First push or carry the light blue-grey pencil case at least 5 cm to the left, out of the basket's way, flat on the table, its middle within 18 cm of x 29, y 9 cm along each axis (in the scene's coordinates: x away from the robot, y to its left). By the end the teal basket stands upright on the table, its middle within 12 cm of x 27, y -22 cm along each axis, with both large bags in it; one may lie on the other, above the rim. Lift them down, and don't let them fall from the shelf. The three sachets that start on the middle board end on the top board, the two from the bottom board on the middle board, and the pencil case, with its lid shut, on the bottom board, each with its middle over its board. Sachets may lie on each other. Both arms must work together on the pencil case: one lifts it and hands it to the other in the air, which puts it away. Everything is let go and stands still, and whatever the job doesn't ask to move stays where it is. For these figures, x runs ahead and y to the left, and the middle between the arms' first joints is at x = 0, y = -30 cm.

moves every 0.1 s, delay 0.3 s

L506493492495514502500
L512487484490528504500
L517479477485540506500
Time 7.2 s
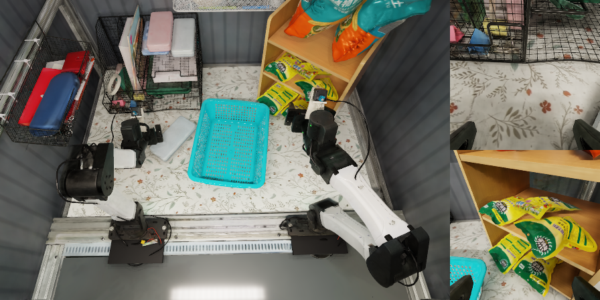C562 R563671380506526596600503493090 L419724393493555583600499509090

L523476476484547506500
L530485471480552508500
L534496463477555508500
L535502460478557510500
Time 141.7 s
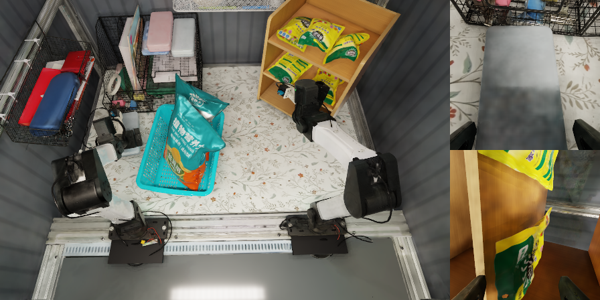C562 R577685398547538579517408535066 L399725384489573568599500517089

R498479484514505500500
R505477496512506502500
R505481497510504502500
R503484497508503502500
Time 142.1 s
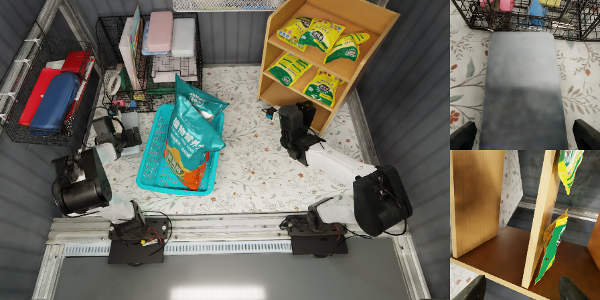C562 R570689388547533582509406533066 L399724385488572568598500517089

R502486496507502502500
R502489497505501502500
R502494498503501501500
hold
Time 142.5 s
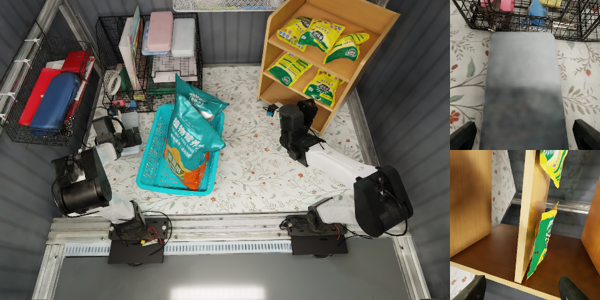C562 R571686387550527582511404526066 L399724385488572568598500518089

R499502500
R499502500
R499502500
R499502500
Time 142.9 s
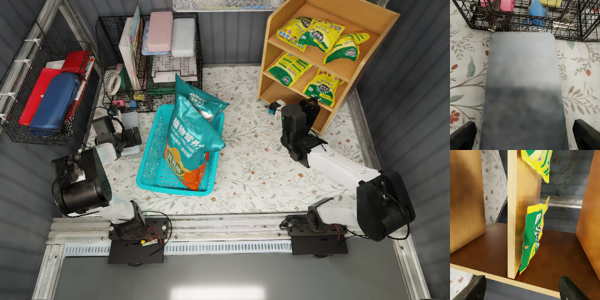C562 R572684387551525582512403522066 L399724385488572568598500518089

R499502500
R499502500
R499502500
R499502500
hold
L500506500
L499512500
L499517500
L500520498
L501521496
L502523494
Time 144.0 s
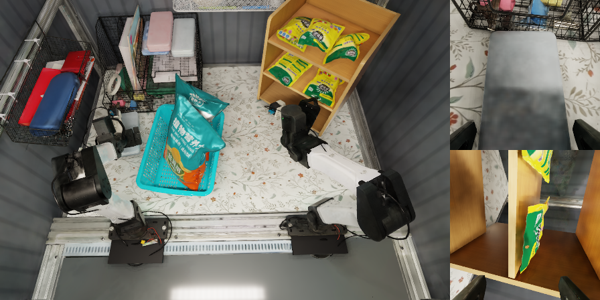C562 R572684387551525582512403522066 L398727386488572568598500518089

L503523491
L504523486495500499500
L505523483492500499500
L505523481491500499500
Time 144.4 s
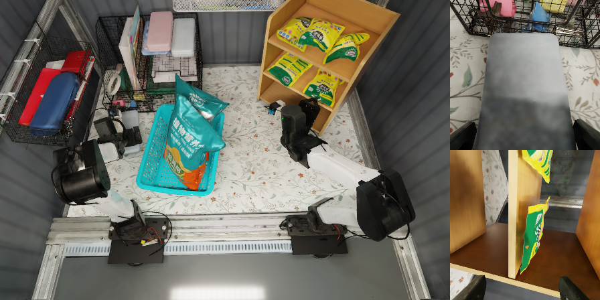C562 R572684387551525582512403522066 L397727389487568572598499518089

L505523481491500499500
L505523481491500499500
L505523482491500498500
L504521483491500498500
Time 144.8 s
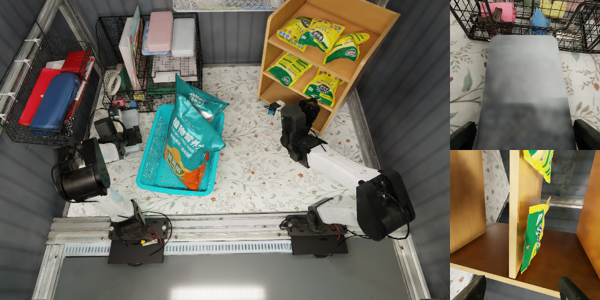C562 R572684387551526582512403523066 L397727390487566574598499518089

L504521483490500498481
L504521484490500498481
L503520484490500499485
L503520484490500499485
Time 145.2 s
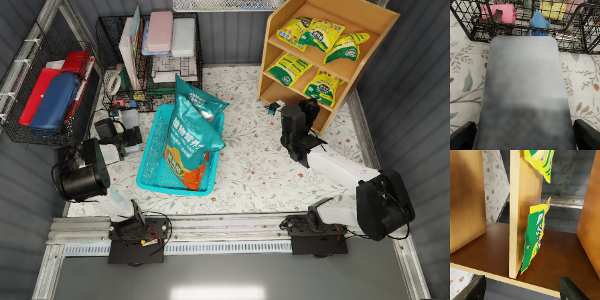C562 R572684387551526582512403523066 L397727390487565575598499518088

L504520484490500499485
L503520484490500499490
L503520484490500499490
L504520484490500499490
L504520484490500499490
L503520484490500499490
L504520484490500499490
L503520484490500499490
L503520484490500499490
L504520484490500499490
L503520484490500499490
L503520484490500499490
L504520484490500499490
L504520484490500499490
L500500500500500500490
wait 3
L500501500500500500514
L500501500500500500505
hold
hold
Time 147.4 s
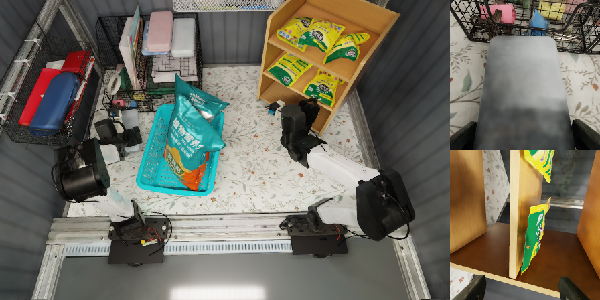C562 R572684387551526582512403523066 L397727390487565575598499518086

hold
hold
L501504498498500500500
L501507497496500499500
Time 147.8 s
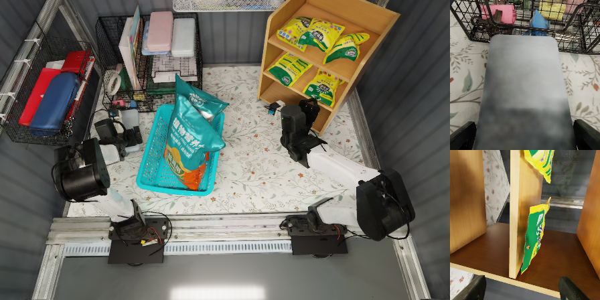C562 R572684387551526582512403523066 L397727390487564575598499518089

L501510496494500499500
L501513494493500499500
L501514494492500499500
L501516492491500499500
L502519491490500499500
L502520490490500500500
L501519490490500500500
L501519490490500500500
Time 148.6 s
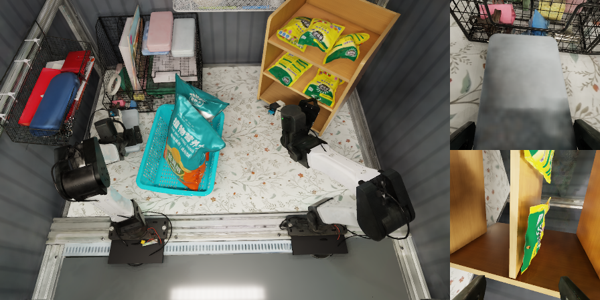C562 R572684387551526582512403523066 L397728390487565575598499518089

L501519489490500500500
L501519490490500500500
L501519490490500500500
L501519490490500500500
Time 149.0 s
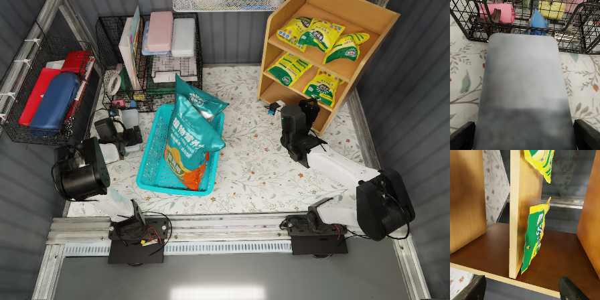C562 R572684387551526582512403523066 L397728390487565575598499518089

L501519489490500500500
L501519490491500500500
L501519489491500500500
L501519490491500500500
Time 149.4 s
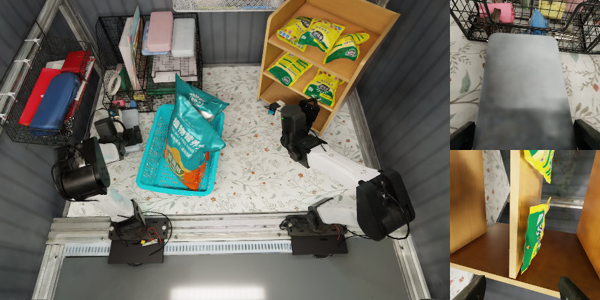C562 R572684387551526582512403523066 L397728390488566575598499518089

L501519490491500500500
L501519490491500500500
L501519490491500500500
L500500500500500500500
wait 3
L500501500499500497500
L500502500499500495500
L500502500499500492500
L500502500498500490500
L501502500498500491500
L502501501498500493500
L503501501498500495500
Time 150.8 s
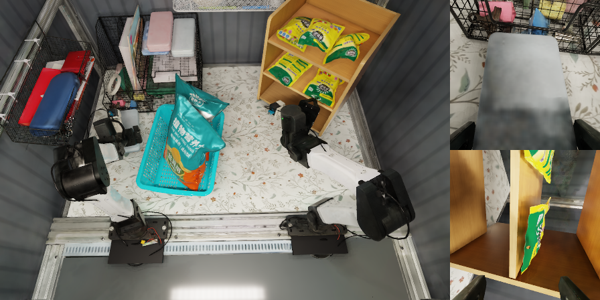C562 R572684387551526582512403523066 L397728390490566575598495518089

L504501501497501497500
L505501501497501499500
L505502501497501501500
L504503501497501503500
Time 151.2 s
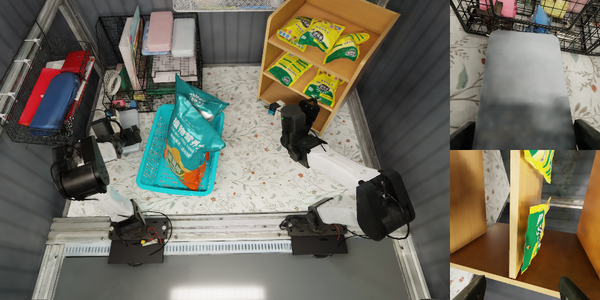C562 R572684387551526582512403523066 L397728390492567574598490519089

L504504501496501505500
L503505500495500507500
L503506500495500509500
L503509499494501508500
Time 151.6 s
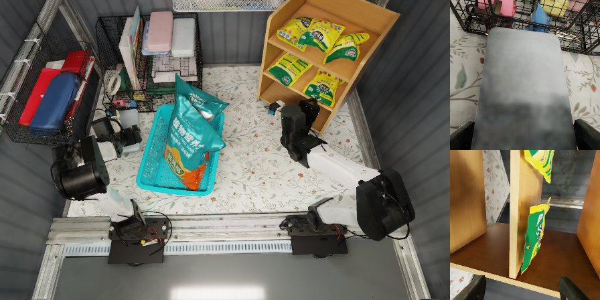C562 R572684387551526582512403523066 L397728390492568573598491519089

L501502504499501506500
L500500500500500500500
L500500500500500500500
hold
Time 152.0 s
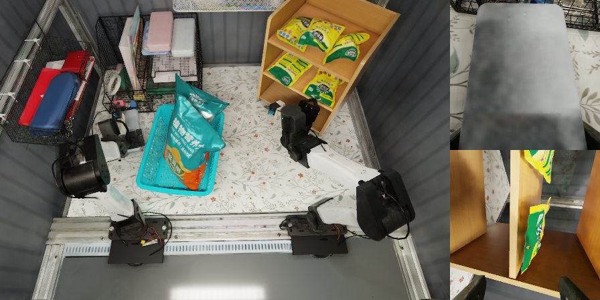C562 R572684387551526582512403523066 L399733388488574567598499519089

hold
L501499500501500498481
L501499500501500498481
L501499500500500498484
